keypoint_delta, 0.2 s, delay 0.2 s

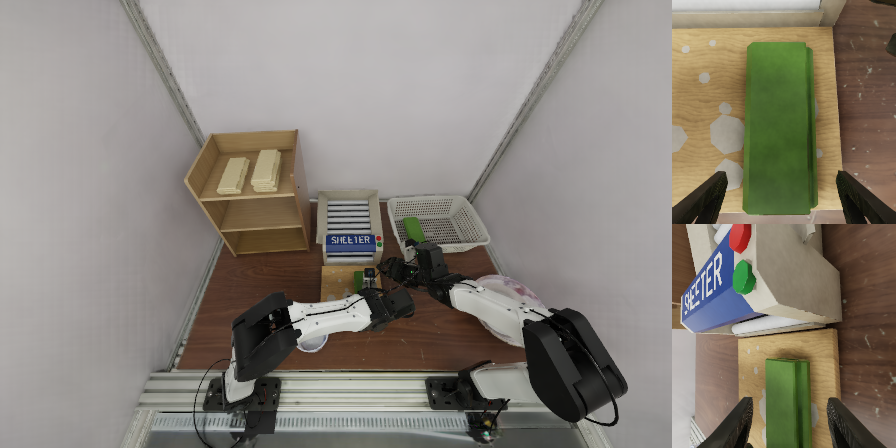R 161 700 377, -58 64 50, 73 69 -5, 52. L 90 733 276, 0 85 53, 100 1 -2, 87. Camera 795, -1 77 64, 100 1 0

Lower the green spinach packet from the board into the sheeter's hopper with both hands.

R500500500503503500497497500 L499534498503499502494498501
